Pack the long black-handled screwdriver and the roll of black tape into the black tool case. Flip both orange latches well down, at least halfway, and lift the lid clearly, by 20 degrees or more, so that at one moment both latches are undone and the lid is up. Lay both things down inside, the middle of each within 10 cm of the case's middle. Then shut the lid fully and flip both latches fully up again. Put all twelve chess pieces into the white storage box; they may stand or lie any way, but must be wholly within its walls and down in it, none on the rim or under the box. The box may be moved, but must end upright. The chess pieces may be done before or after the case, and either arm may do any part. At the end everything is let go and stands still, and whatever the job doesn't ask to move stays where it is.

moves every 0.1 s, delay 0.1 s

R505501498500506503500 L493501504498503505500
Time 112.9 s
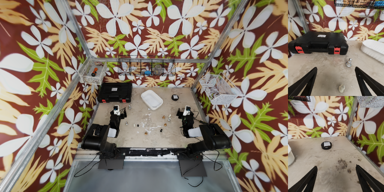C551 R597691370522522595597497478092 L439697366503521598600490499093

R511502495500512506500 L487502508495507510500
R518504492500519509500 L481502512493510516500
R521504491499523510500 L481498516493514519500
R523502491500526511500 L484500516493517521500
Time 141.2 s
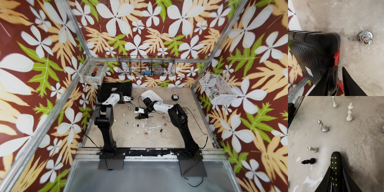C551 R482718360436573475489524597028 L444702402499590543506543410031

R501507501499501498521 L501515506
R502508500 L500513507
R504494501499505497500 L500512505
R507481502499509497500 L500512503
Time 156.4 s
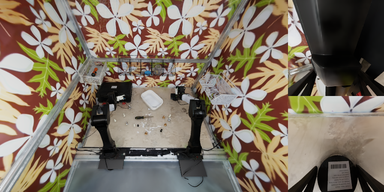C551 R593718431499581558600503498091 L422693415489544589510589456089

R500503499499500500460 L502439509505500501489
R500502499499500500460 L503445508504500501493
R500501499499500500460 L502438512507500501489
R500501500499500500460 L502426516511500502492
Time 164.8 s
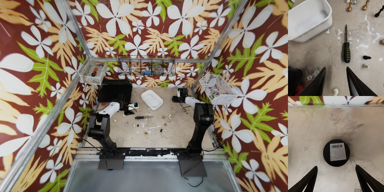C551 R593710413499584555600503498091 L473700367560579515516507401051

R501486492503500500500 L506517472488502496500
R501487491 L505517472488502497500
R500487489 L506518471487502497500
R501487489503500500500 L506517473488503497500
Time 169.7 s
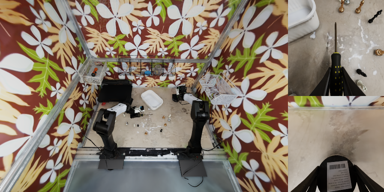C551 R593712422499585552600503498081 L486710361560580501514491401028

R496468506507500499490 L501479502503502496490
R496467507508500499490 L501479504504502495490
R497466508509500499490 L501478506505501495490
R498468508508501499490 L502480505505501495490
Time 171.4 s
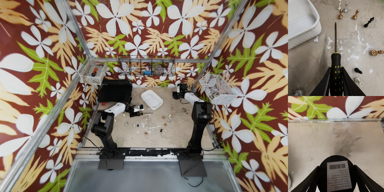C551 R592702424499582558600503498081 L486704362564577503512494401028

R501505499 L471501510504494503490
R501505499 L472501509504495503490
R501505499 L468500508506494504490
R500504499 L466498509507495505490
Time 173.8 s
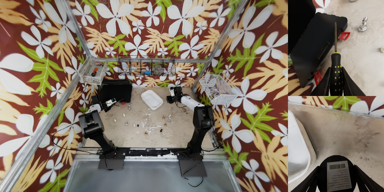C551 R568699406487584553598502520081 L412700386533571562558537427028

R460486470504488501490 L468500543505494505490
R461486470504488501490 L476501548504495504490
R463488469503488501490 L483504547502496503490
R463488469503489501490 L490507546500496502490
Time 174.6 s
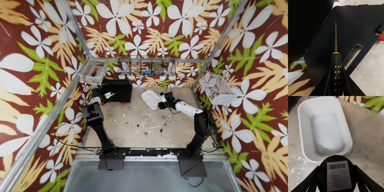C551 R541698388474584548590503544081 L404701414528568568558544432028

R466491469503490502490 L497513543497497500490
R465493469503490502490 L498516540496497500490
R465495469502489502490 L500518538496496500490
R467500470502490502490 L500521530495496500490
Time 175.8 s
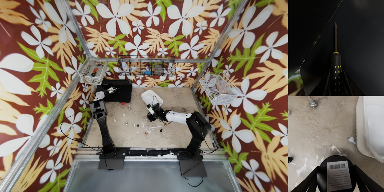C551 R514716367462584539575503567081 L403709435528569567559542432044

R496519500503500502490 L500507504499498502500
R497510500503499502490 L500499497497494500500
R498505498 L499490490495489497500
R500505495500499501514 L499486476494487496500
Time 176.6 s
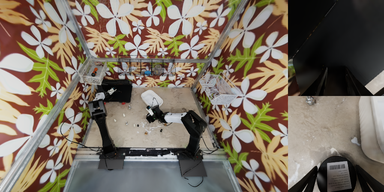C551 R513719367460581542574503567091 L406707421522574563572532438044

R503484493498499498500 L493479458499488497500
R505472492498499498500 L491481457498486497500
R505460493499499499500 L490482456498485497500
R505454492499498500500 L493482456498484496500
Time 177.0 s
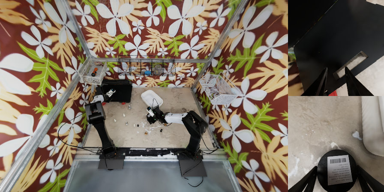C551 R515714365462583540574503567091 L406703408518576562580526446044

R507458488499498499500 L495483456497484496500
R514471480497498497500 L498487456497483495500
R518480474496497496500 L502492455496483495500
R521487471497497497500 L506497454495482495500
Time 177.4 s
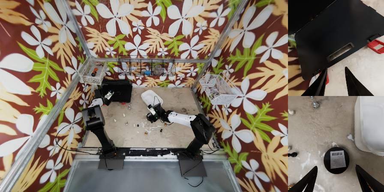C551 R517706362462584539574502567091 L407700396513578562587520456044

R523494467496497496500 L508499455495482495500
R523498466496497496460 L510500456495483495500
R522497468496497497460 L513501457495483495500
R522497468497497497474 L514502456495483495500
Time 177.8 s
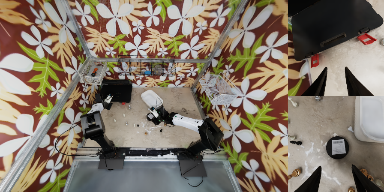C551 R523705354464586536573502568052 L410701382508580559594513469044

R522496469497497497494 L514503455494483495500
R522497468497497497500 L514504453493483494500
R522497469497497497500 L514506452493483494500
R523498468496498497500 L514508450492483494500
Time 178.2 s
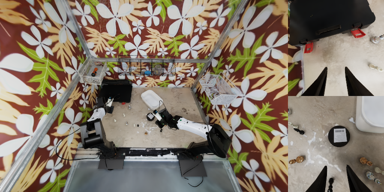C551 R529705345465587534572502569047 L416700370504582557598507483044

R523499468496498497500 L514510449491483494500
R523499469496498497500 L514509451491483494500
R522500471496498496500 L512510454492484495500
R518501476497498497500 L509510460492486496500
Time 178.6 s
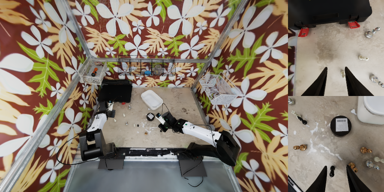C551 R535704338465588532571502570047 L421701357501584554600501497044

R516502479497499497500 L506511464492488497500
R515502481497499497500 L505511469493490497500
R513501483497499497500 L504511470493491498500
R512500485497499498500 L504510473494493498500
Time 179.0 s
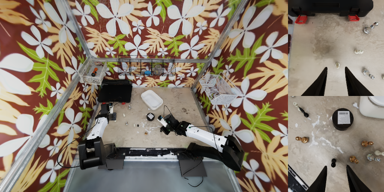C551 R538704333466589531570502572047 L424702350500586551600496506044

R511501487497500498500 L503509477494494499500
R511501487498500498500 L502509478495495499500
R510501487498500498500 L502509479495495500500
R511501487498500498500 L502509478495495500500
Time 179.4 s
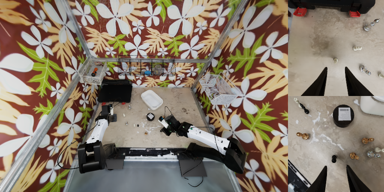C551 R540704331466589530569502572047 L425702347500587549599494511044

R511501488498500498500 L502508480495495500500
R509501490498500498500 L500508482495496500500
R507501492 L499509485495497501500
R506501493 L498509486496498501500
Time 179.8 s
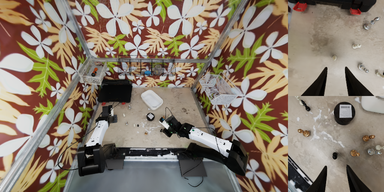C551 R541704329467590529569502572047 L426702345499588548599493514044

R506501494 L498508488496499502500
R505501495 L498508488496499502500
R504500496 L498507489497499502500
R503501497 L498506490
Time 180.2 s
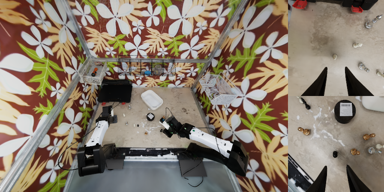C551 R542704328467590528569502572047 L426703343498588547599494515044

R502500498 L499504493
L499501497
hold
hold
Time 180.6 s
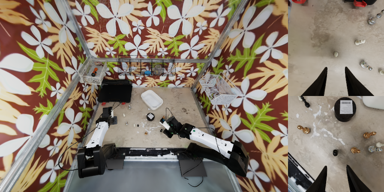C551 R542704327468591528569502572047 L426704341497589545599495515044

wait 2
R493510505 L499512508
R487520509 L498523515
R482530514 L496534522
R479532517 L495535528
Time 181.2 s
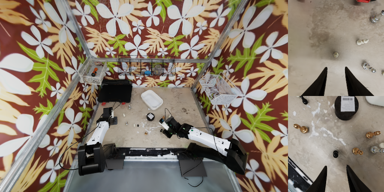C551 R541712328471593525569502572047 L426713343498592540599495516044

R478525519503500504500 L495527529505501500500
R479518518504500505500 L496519530508501501500
R483508515505500506460 L497508524508501501460
R488501511504500505460 L498502518506501501460
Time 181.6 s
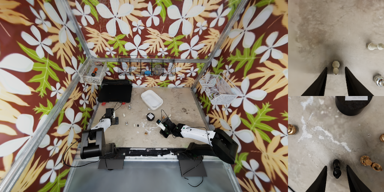C551 R537719331470592526569502572019 L425720348498591542599495516020

R492498508503500504474 L498498513505501500478
R494499505502500502489 L499498509503501500486
R496500504501500502489 L499499507502501500486
R497500503501500501489 L499500506502501500486
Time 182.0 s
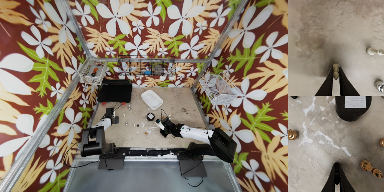C551 R536718332468591527569502572012 L425720349498590544599495516016

R497500503 L499499505
R499501501 L499499504
R500484502 L501488502
R501466504 L502478501
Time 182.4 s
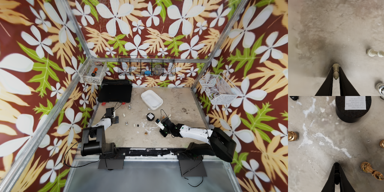C551 R535718333468591528569502572012 L425720350497589545599495515016

R501454505 L505464500
R501448505 L507453501
R506468500 L506463497
R509487495497499497490 L506478492497499499490
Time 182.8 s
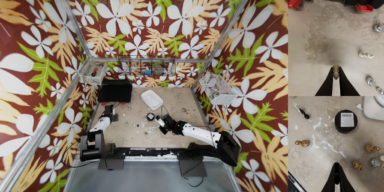C551 R533704336465588531569502572012 L425707353497587550599495513016

R509498493496498496490 L505492488494498499490
R506498495497498498490 L505493490495498499490
R503496498 L504488495
R501494499 L502488497
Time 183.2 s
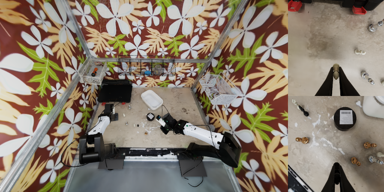C551 R536705334469591527569502572012 L426706351498589545599495514016

R499494500 L501490498
R498494501 L501492498
R499495501 L501492499
R500497501 L501492499
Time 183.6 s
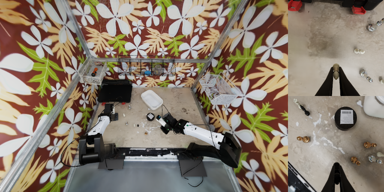C551 R535704334468591527568503573012 L427706350498590544599495514016

L501492500
L501493500
L500496500
hold
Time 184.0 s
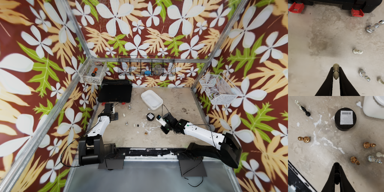C551 R536704334467591527568503573012 L427704350498589545599495515016

hold
hold
hold
hold
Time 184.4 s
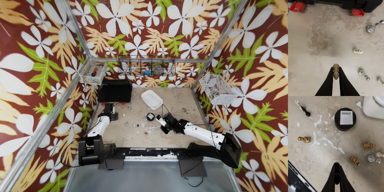C551 R536704334467591527568503573012 L427704350497589545599495515016

R497493513500503500490
R495485526500505499490
R494482532499505499490
R495489533498505498490
R497496532496505497490
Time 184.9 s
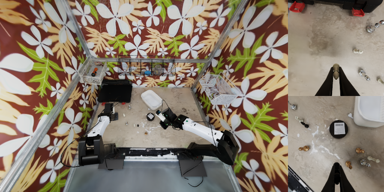C551 R533696346468589531573502568012 L427704350497589545599495515016

R497500533496505496490
R495502536496505497490
R495504537496505497490
R495506537496505497490
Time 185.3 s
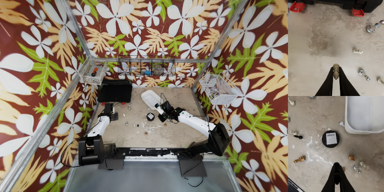C551 R532694358471590532577503563012 L427704350497589545599495515016

R495508537496505497490
R494509537496504497490
R494509537496505497490
R494510538496505497490
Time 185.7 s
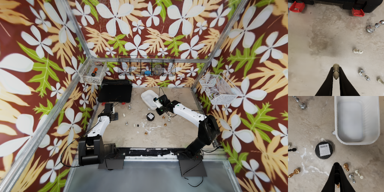C551 R529693375474591533582502558012 L427704350497589545599495515016

R495510537496506497490
R496511537496506497490
R497513537495507497490
R497514537495507496490
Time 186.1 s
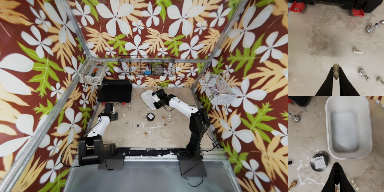C551 R526692389475591534584503554012 L427704350497589545599495515016

R497515536494507496490
R498523532494507496490
R498530529494507496490
R500544521494506496490 L510492506501503500490
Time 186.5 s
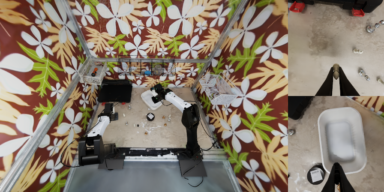C551 R524695402477591534587503549012 L427704350497589545599495515016

R499552515494504496490 L519484511501505500490
R500553509495503496490 L529481516500508500490
R498547509498502498490 L533485516498507499490
R498532508 L534495513496507500490
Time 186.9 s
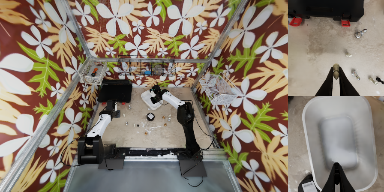C551 R523707405480593530588503548012 L437696358503587550600494504016

R500522505 L534500512495506500490
R502519502499502498529 L534504513496506500490
R503520499498502498529 L534504515497505500490
R504521498497502497523 L535506516497505501490
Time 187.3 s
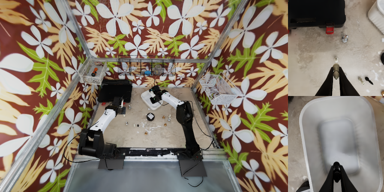C551 R522707406479592533588503548039 L447695364508587548600494495016

R504521497497502497500 L535505519498505501490
R504506495497502498500 L535504520499505501490
R504487494 L534504521500505500490
R505467490500500499506 L535503521500506500490
